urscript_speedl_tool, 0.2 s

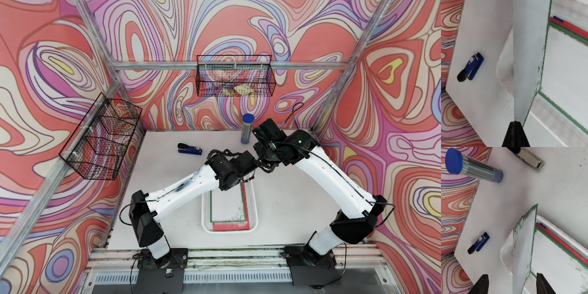R 161 568 435, -7 81 58, 49 54 -69, 46. L 10 648 393, -9 81 58, 47 55 -69, 1. Camera 882, 0 77 64, 100 0 0

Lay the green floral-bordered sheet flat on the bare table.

speedl(in_tool([0.000, 0.002, 0.003, -0.02, 0.00, 0.00]), a=5) # right
rq_move(131) # right
speedl(in_tool([0.000, 0.002, -0.001, 0.00, 0.00, 0.00]), a=5) # left
rq_move(255) # left
